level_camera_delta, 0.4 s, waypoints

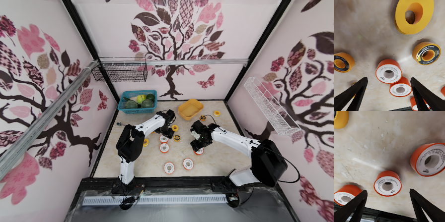R 225 738 284, -1 100 3, 90 -1 44, 88. L -25 736 373, 1 100 4, 89 1 -45, 88. Camera 797, -1 77 64, 100 1 0

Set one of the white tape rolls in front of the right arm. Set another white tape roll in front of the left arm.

R503500491495500498500 L495502493495500502500
